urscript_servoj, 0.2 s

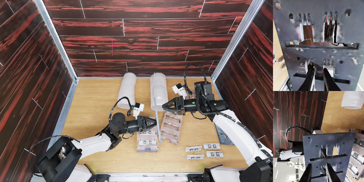R joints 15 75 67 -34 -61 38, 271 -82 293, 12 93 -33, 20 -35 -91, 23. L joints -42 80 32 50 39 -80, 217 -32 238, 16 -99 2, -18 -1 98, 13. Camera -111 57 890, 63 0 -78, 0 -100 -1
servoj([0.2660, 1.3138, 1.1768, -0.5973, -1.0632, 0.6546]) # right
rq_move(189) # right
servoj([-0.7302, 1.4048, 0.5510, 0.8776, 0.6751, -1.3914]) # left
rq_move(218) # left

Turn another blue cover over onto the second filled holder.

servoj([0.2711, 1.2966, 1.1802, -0.5745, -1.0600, 0.6620]) # right
rq_move(190) # right
servoj([-0.7616, 1.4392, 0.5542, 1.1053, 0.6479, -1.4831]) # left
rq_move(255) # left
